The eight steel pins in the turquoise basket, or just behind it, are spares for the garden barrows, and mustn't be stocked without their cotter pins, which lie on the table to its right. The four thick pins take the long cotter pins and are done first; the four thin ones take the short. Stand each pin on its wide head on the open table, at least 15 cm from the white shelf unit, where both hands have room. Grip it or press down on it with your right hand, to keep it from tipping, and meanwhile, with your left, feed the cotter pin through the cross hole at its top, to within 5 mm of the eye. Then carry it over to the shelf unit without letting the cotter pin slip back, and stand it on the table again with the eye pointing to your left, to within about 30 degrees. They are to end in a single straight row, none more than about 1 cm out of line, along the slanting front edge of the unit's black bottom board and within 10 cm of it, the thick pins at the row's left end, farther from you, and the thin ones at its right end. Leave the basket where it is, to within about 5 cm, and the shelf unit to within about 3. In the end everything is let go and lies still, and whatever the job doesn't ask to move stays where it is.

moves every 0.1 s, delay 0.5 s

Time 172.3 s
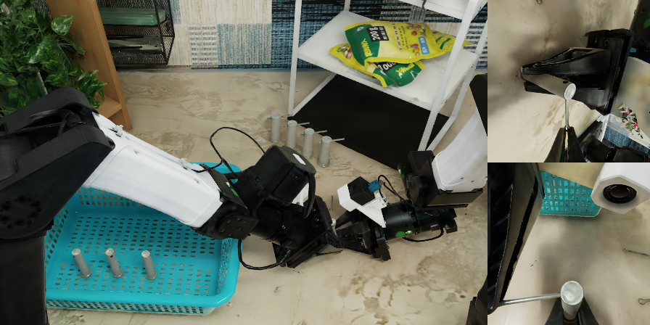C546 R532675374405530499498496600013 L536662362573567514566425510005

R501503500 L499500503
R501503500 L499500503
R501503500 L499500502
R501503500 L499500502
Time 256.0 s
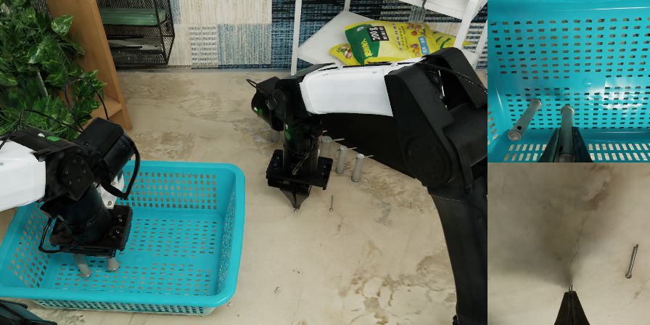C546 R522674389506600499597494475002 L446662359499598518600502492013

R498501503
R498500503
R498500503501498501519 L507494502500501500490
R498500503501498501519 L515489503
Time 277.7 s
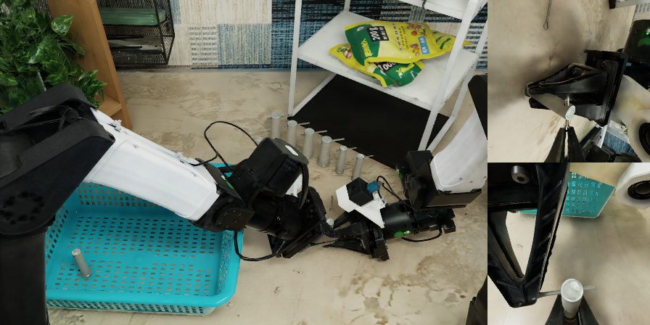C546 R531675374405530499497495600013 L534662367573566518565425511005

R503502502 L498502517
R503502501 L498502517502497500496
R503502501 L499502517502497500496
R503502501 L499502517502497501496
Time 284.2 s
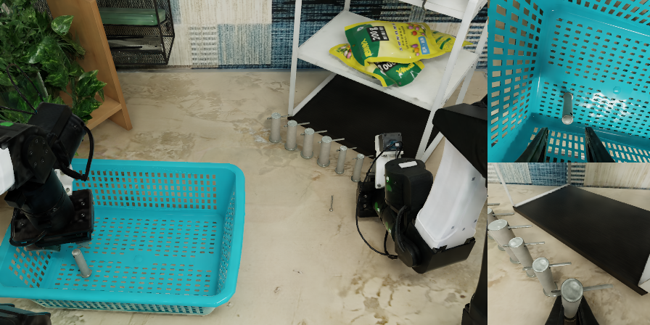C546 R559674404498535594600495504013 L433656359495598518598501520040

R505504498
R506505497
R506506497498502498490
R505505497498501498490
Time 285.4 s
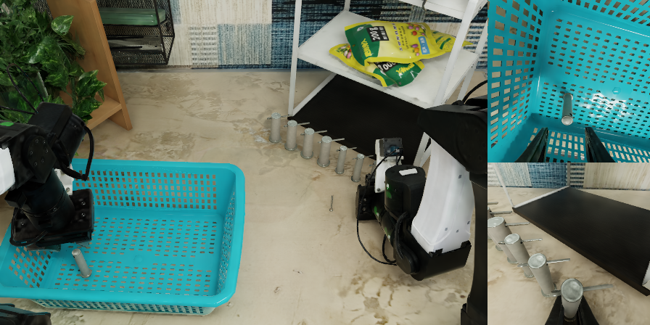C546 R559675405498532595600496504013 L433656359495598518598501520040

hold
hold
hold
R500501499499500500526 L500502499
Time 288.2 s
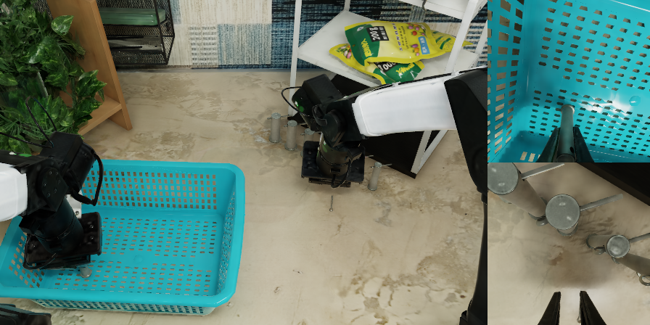C546 R537672398507592537599497489022 L433668358495598517598502519014

R503501493497501499500 L500485501
R502501495 L501480501
R502501496 L501477502
R501500498 L500483501
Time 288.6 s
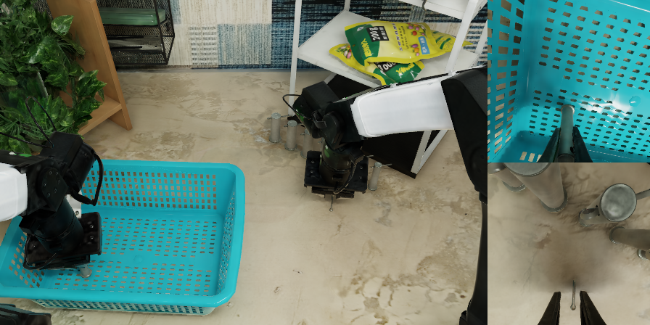C546 R538673394508595531599496487022 L433668358495598517598502519013

L500489499
L500493499
L500494500
L500494502
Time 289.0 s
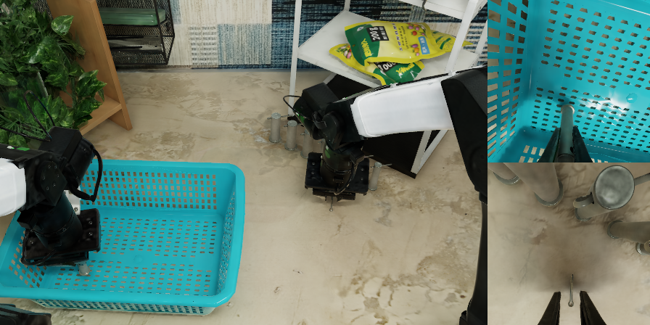C546 R538674393508596528599495486022 L433665358495598517598502519013

L500493503
L501494503
L501496502
hold
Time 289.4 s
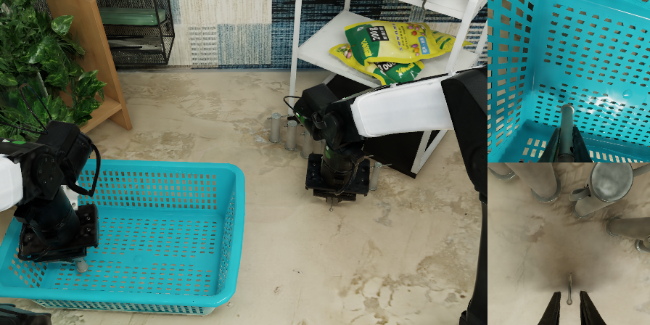C546 R539674392509596527599495486022 L433663358494599516598503519013

hold
hold
hold
hold
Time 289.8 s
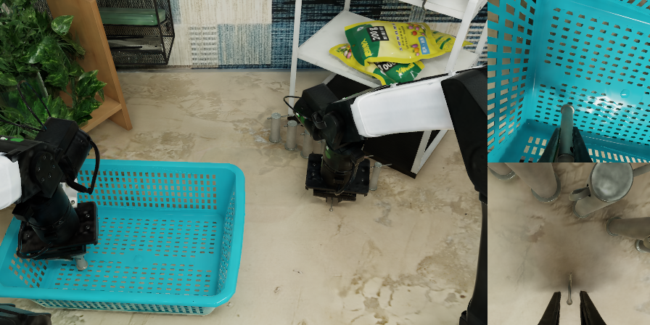C546 R539674392509596527599495486022 L433662359495598517598502519013

R499503502500501500500
R499506502
R499506502
R499508502
R499511502
R500513501
R500513501
R500511501
R500508502
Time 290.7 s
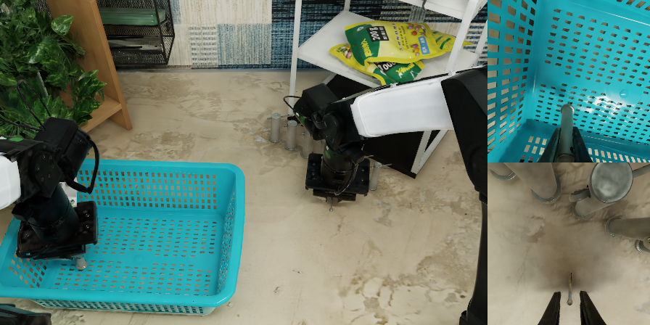C546 R538674392509596528599495486022 L433662358495598517598502519013

R500507501
R500506500
R500506500
R500506500
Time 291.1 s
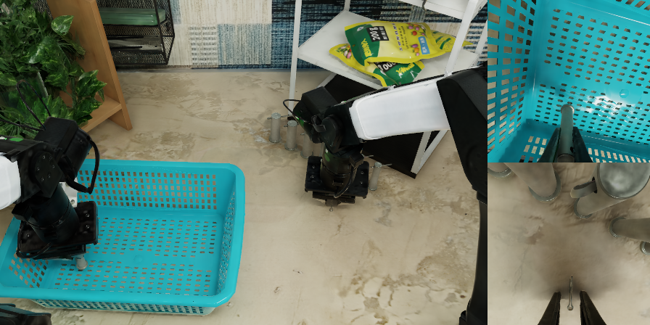C546 R538676392509596528599495486022 L433662358495598517598502519013

R501506500
R501504500
R501504500
R500503499
R501503499
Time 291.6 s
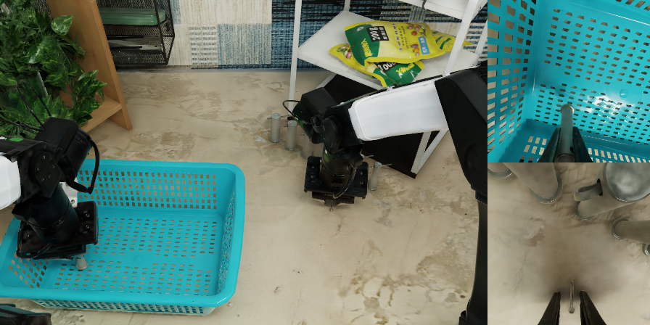C546 R538676393508596528599495486022 L433662358495598517598502519013

R501503499500501500478
R501502499500501500478
R502501498499500499493
R502501497
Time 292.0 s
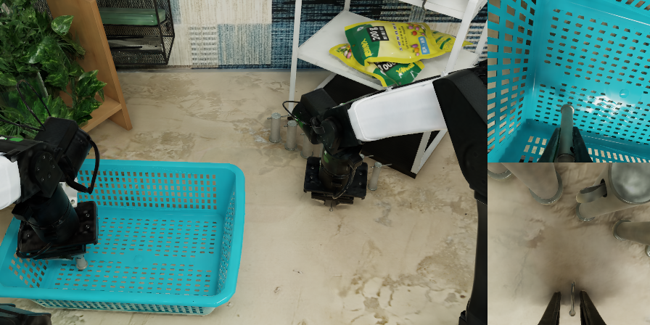C546 R538677393508596528599496485022 L433662358495598517598502519013

R502501497
R502501497
R502495497
R501489497
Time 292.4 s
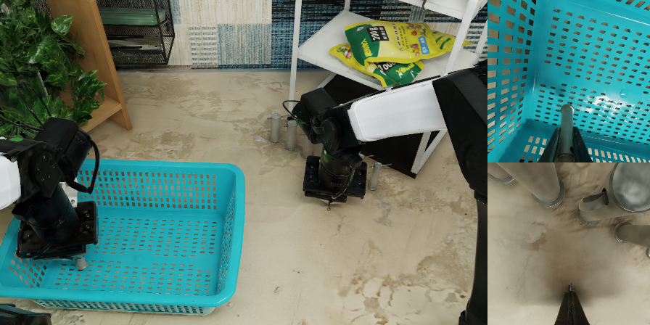C546 R538677393508595529599497485001 L433662358495598517598502519013

R490480495499496499499
R479470495499493499499
R461470494500488500499
R448474494501484501499
R459488493501487500499
R474500493499491499499
R490505497499495499499
R494506501501497500499
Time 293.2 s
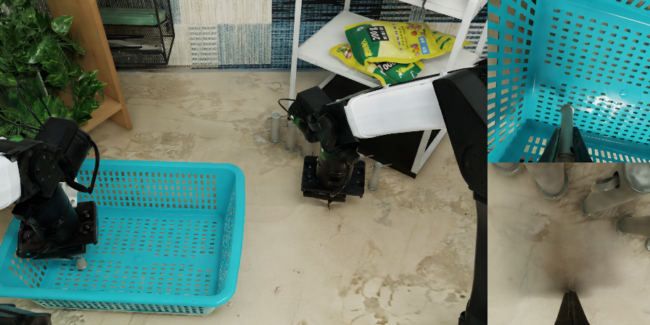C546 R535674392508596527599495488001 L433662358495598517598502519013

R493505503502497501499
R493506503503497502499
R494505502502497502499
R494502502502497501499
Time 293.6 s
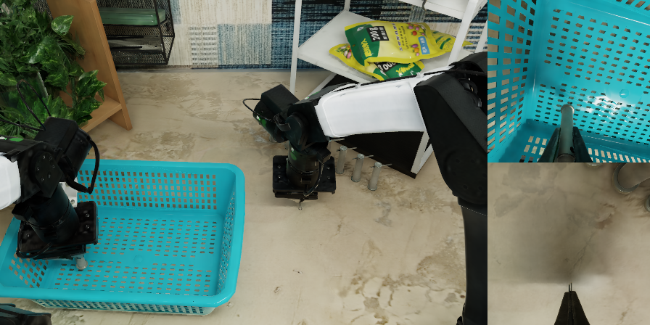C546 R524673390506596527600494499002 L433662358495598517598502519013

R495501501501497501499
R496501499501497500499
R497500498
R498500498
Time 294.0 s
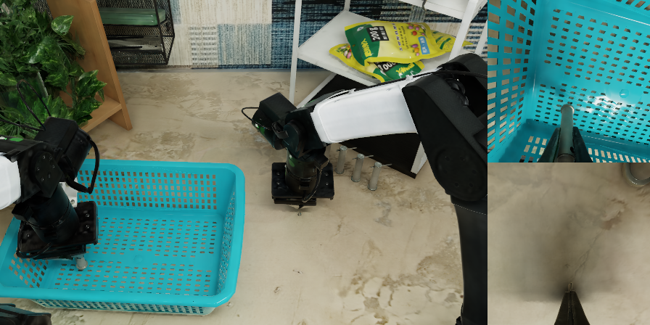C546 R523676391506596527600495499002 L433662358495598517598502519013

R498501497499497500519 L508496502500505500490
R498500497499497500519 L516492503500510500490
R498496497499497500514 L535482508500521500490
R498492497 L549472512500530500490
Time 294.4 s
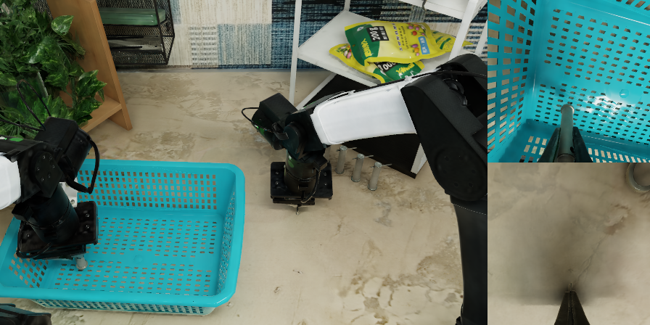C546 R523677392504596529600496499002 L433662358495598517598502519013

R501483497501496501500 L561465515500537500490
R505474496503495503500 L564464514500540500490
R520466494511485508530 L564466511498542501490
R534459495519476513530 L564467509498543501490
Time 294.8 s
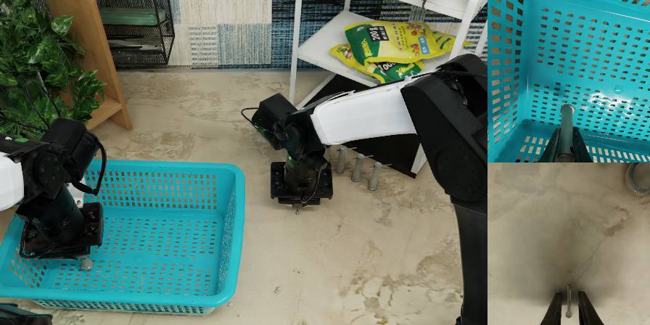C546 R523677392505595530600495500019 L438661358496598518600502509013

R545454501529467520516 L565467508497545501490
R546451513538460525500 L565467507497546501490
R543451516543454527500 L566467507497547502490
R538449515547449527500 L565468506497548502490
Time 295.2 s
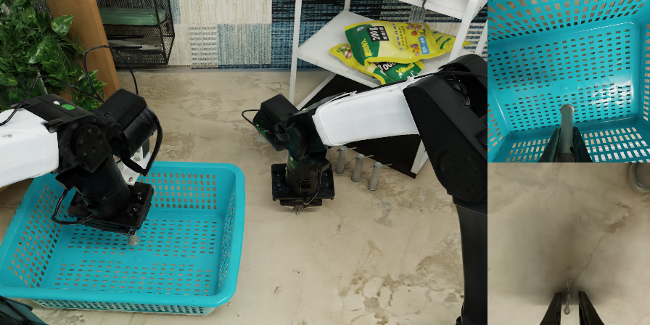C546 R525676388503596529600495507033 L461649363505598520595502468013

R533446513549446526500 L563475504496549503490
R530445507550444525500 L560483503496549503490
R517450501544450520500 L555508501495550504490
R506456496538457517500 L551529499495550504490
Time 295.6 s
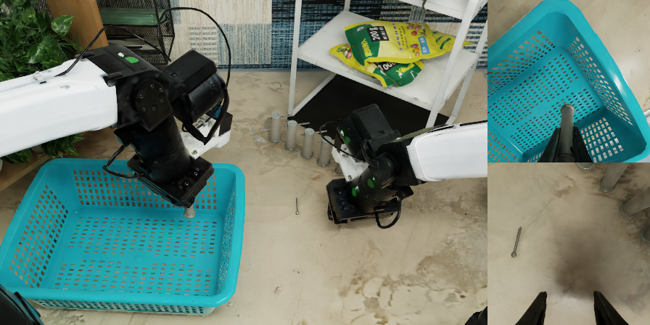C546 R549671382476586545594509533049 L484637367513598518571504430013

R494461496529469512500 L547548498495550504490
R491468496520480509500 L549556500496551502490
R491475496513489506500 L553556503497551499490
R495479500508494505500 L557554506498550496490
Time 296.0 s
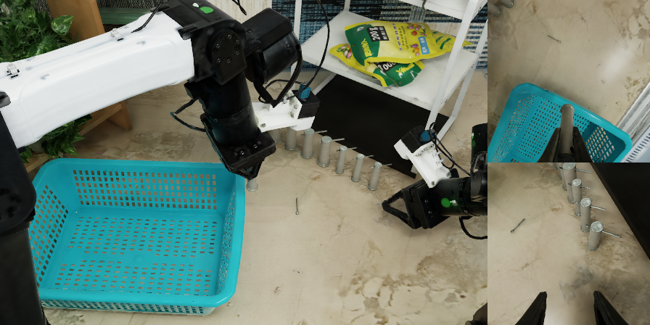C546 R566665385445562556577511563049 L504630370518597513538506408013

R498482503506497504500 L550547505498543495490
R500483504505499504500 L540542502497537495490
R501485504504500503500 L524531498497525496490
R501490502502500502500 L514523497497516497490
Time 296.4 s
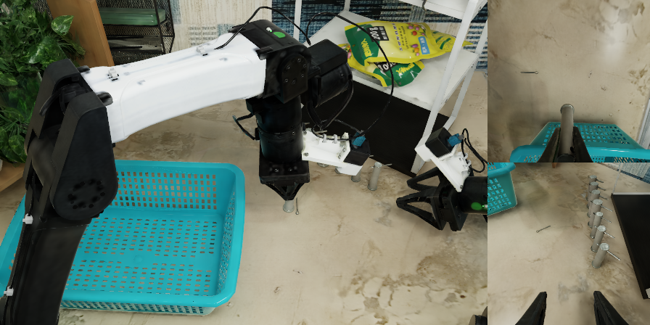C546 R566660384424544549554499584049 L520648370513599500485502401013

R500492502 L508517495497509497490
R500495501 L506517494496506497490
L504519492495504499490
L503518492495503499490
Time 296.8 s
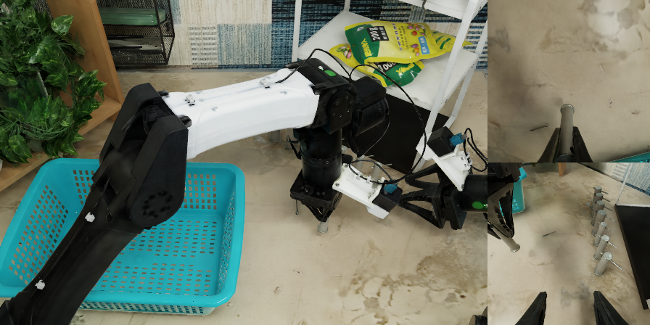C546 R565658385422540548552497586049 L531661372513599496454502411013

L504515493495503499490
R500502500 L502515492495503499490
L502513492495502499490
L502512492495502500490
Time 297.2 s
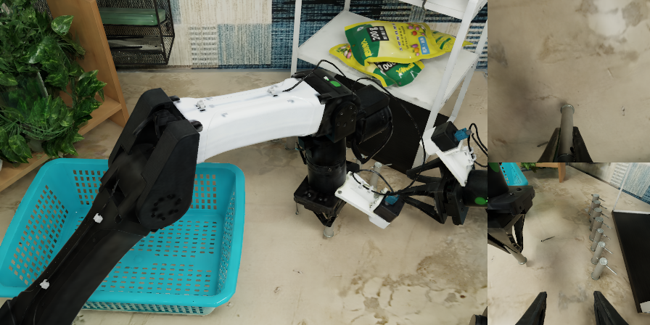C546 R566655385422538549551496586049 L533666372514599496446504416013

L502509492495502499490
L503507493495502499490
L503507493495502499490
L501507493495502500490
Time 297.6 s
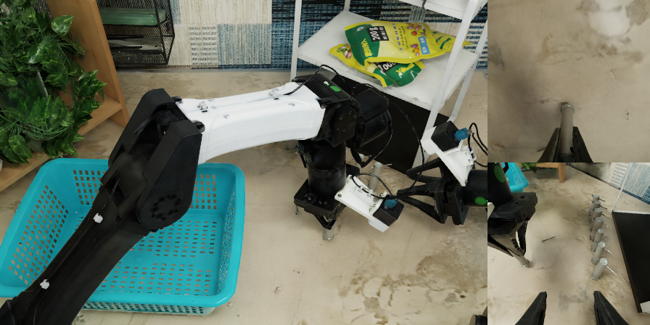C546 R565655385421538549551496586049 L534667372515599496446505416013

L501507495496501500490
L500504497
L499502498
L499502499
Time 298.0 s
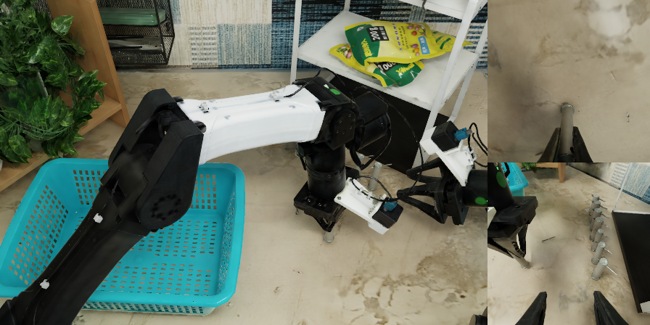C546 R565655385421538549551496586049 L534668372516599495445504416013

L499502499
L498502500
L498502500
L498501500
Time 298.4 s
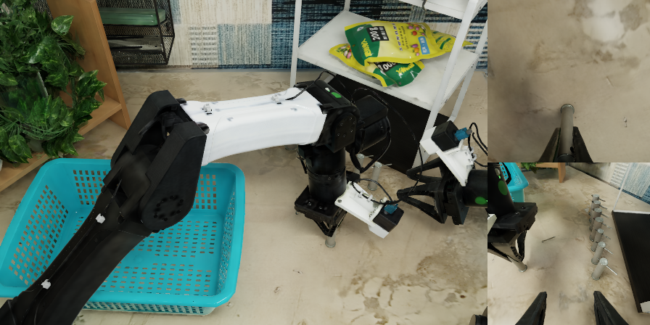C546 R565655385421538549551496586049 L534669370516598492445502417013

L498501500
L498501500
L498501500
L499501500
L499501500
L499501500
L499501500
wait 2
L499501500
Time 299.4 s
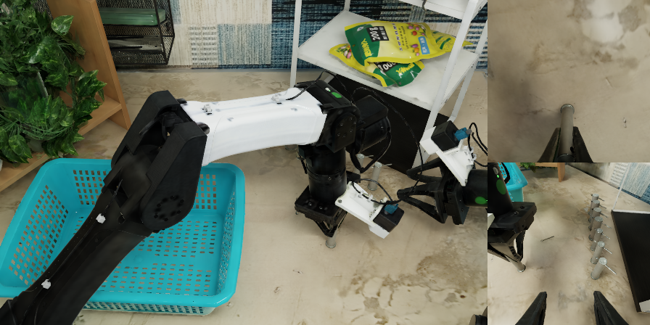C546 R566655385422539549552496586049 L534669370516598491444502417013

hold
L499504500
L499507500
L499508500
L499508500
L499508500
L499508500
L499508500
L499508499
L499508499
L499507500
L499507499
L499505499500500501526
L499502499500500501526
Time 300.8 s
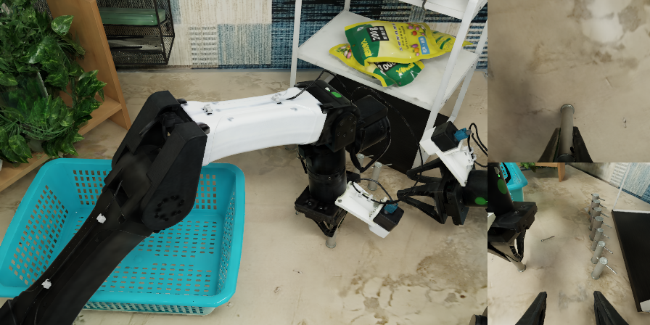C546 R566655385422539549552496586049 L534669370516598491445501417013

L499497500501500501521
L500488501
L502480502
L503476503503500497500
L505465504503499496500
L504456505503497496500
L502442508504485493485
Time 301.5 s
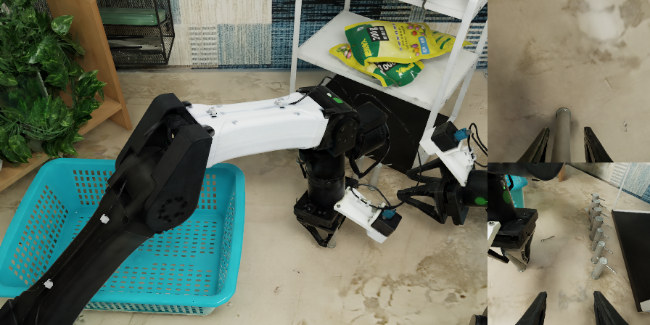C546 R566655385422539549552496586049 L533672370513598489444498417038

L498435509504474491485
L491426511503459488491
L490411516505449483500
R494502501501498501494 L489409524507441481500
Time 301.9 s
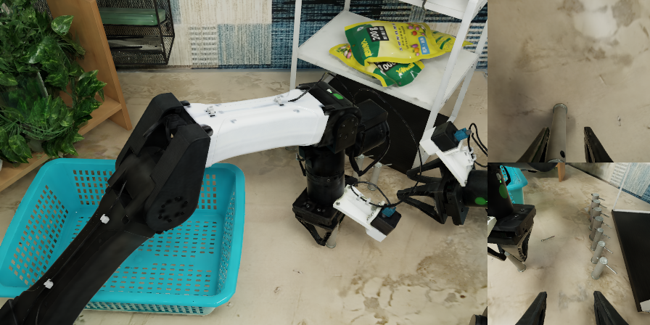C546 R566655385422539549552496586049 L533668370513599489445498417038

R488504501501496501494 L489414531507438481500
R474509502501490502500 L484443536504436487500
R461511503501485503500 L478469539500436492500
R457516495502481504500 L480500533496435499500
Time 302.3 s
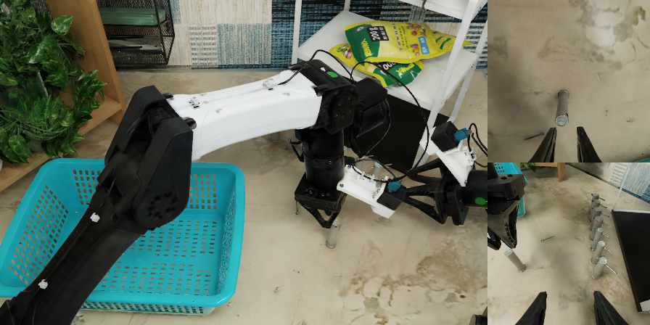C546 R566655385422539549552496586049 L532658370517598492465498406024

R460518488504479504500 L484519526494435503500
R470517477506479505500 L492535518492435506500
R476518468507478506500 L496550511490435509500
R484512469507482506500 L499552510490436509500
